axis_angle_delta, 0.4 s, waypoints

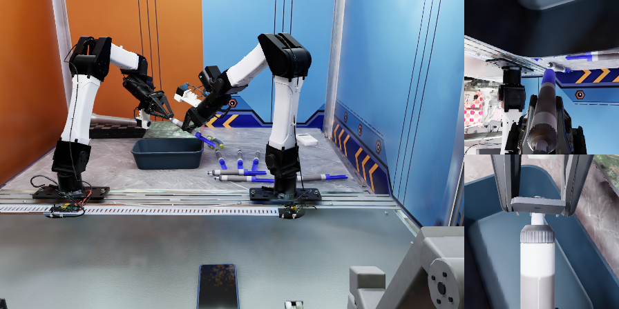R 271 4 140, 30 68 -66, 92 -38 3, 18. L 299 72 175, -37 -75 -55, 90 -43 -2, 24. Camera -976 -165 491, 94 1 -34, 1 -100 0

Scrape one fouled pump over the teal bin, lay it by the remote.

right position: -0.8 -1.5 -1.9; rotation: -0.74 0.64 -0.21 5.3; gripper: 0.0
left position: 1.8 2.9 -0.6; rotation: 0.85 -0.48 0.21 5.1; gripper: 0.0
